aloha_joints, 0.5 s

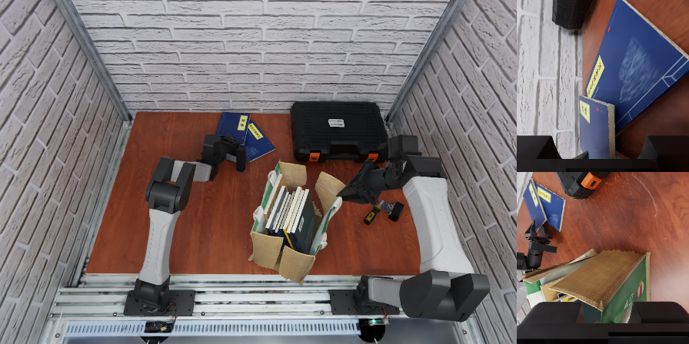R joints -5 76 77 -71 -29 35, 244 -221 232, 34 45 -83, -47 -68 -56, 11. L joints -15 140 84 33 15 86, 616 134 24, 79 -49 -37, -41 4 -91, 31. Camera -118 25 928, 54 -1 -84, -1 -100 1
[-0.267, 2.451, 1.470, 0.585, 0.266, 1.495, 0.42, -0.084, 1.319, 1.340, -1.247, -0.505, 0.615, 0.15]

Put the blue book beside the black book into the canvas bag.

[-0.262, 2.456, 1.472, 0.598, 0.239, 1.502, 0.43, -0.084, 1.319, 1.340, -1.247, -0.505, 0.615, 0.00]
